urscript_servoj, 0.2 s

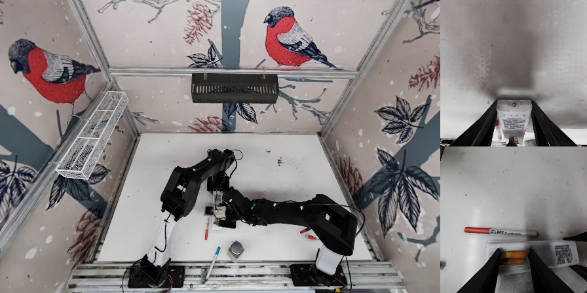R joints 57 105 56 -3 -11 -31, 210 82 37, 15 61 -77, 99 -3 17, 42. L joints -32 130 103 -68 4 -31, 340 76 15, -13 2 -99, -2 -100 -1, 49. Camera -99 85 884, 64 -2 -76, -1 -100 2
servoj([0.9917, 1.8259, 0.9710, -0.0463, -0.1940, -0.5332]) # right
rq_move(137) # right
servoj([-0.5510, 2.2681, 1.7925, -1.1868, 0.0675, -0.5475]) # left
rq_move(118) # left

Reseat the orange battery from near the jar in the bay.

servoj([0.9870, 1.8170, 0.9696, -0.0597, -0.2180, -0.5390]) # right
rq_move(157) # right
servoj([-0.5582, 2.2768, 1.7843, -1.1254, 0.0714, -0.5633]) # left
rq_move(239) # left
